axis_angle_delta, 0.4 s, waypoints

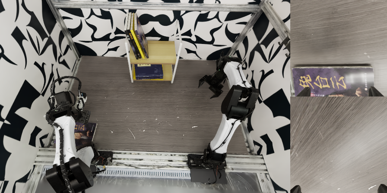R 391 -334 106, -7 20 -98, -73 -68 -9, 90. L 200 385 122, 37 10 -92, -15 -97 -17, 70. Camera -125 38 904, 50 0 -86, 3 -100 2

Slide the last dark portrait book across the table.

right position: 0.0 0.0 0.0; rotation: -0.60 0.78 -0.18 0.2; gripper: 9.0
left position: -6.8 5.0 -5.8; rotation: -0.41 0.50 0.76 21.6; gripper: 7.0
